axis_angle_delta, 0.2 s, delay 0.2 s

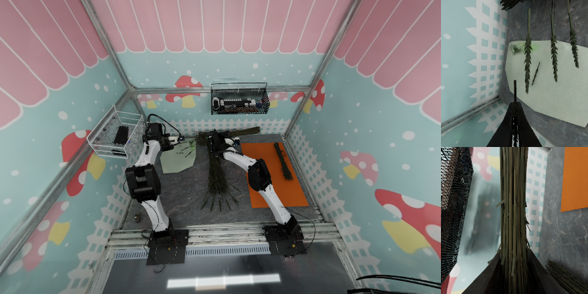R 563 -42 199, 83 -53 -18, -28 -13 -95, 38. L 519 337 178, 64 -14 -76, -77 -19 -61, 5. Camera -126 55 884, 65 -4 -76, -5 -100 2

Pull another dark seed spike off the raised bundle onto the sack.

right position: 0.0 0.0 0.0; gripper: 0.0
left position: 0.1 -2.3 -1.2; rotation: 0.91 -0.26 0.32 0.4; gripper: 3.9
